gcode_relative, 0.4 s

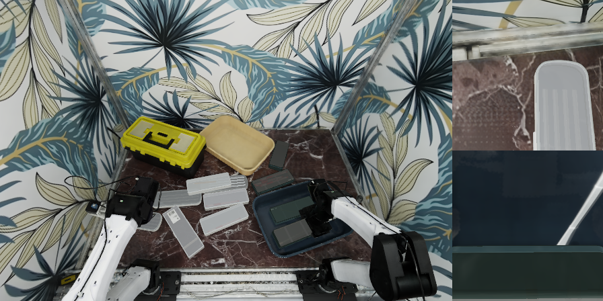R 185 -285 27, 1 2 -100, -95 -32 -2, 66. L 158 399 181, 19 66 -72, 98 -16 12, 60. Camera -112 54 883, 63 -1 -78, -1 -100 1

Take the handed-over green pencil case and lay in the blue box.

T1 G91 G1 X0.4 Y0.3 Z0.1 A0.2 B-0.5 C-0.1 S40.1
T2 G91 G1 X-27.2 Y46.2 Z-21.0 A1.2 B-5.1 C14.1 S59.2
